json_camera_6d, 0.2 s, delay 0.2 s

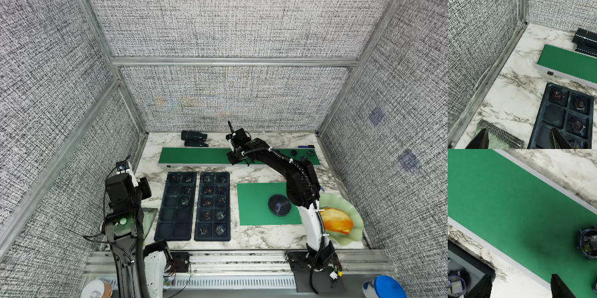R 54 45 991, -27 21 94, 85 -41 34, 52. L -330 128 696, -33 -25 91, 92 -29 25, 52. Camera 885, 1 -64 -77
{"right": {"position": [0.054, 0.045, 0.991], "rotation": [-0.458, -0.887, 0.066, 0.847, -0.412, 0.337], "gripper": 0.052}, "left": {"position": [-0.330, 0.128, 0.696], "rotation": [-0.200, -0.925, -0.323, 0.924, -0.288, 0.252], "gripper": 0.052}}

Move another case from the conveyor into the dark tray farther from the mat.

{"right": {"position": [0.119, -0.006, 1.033], "rotation": [-0.442, -0.894, 0.079, 0.856, -0.393, 0.335], "gripper": 0.052}, "left": {"position": [-0.330, 0.128, 0.696], "rotation": [-0.201, -0.925, -0.323, 0.924, -0.289, 0.252], "gripper": 0.052}}
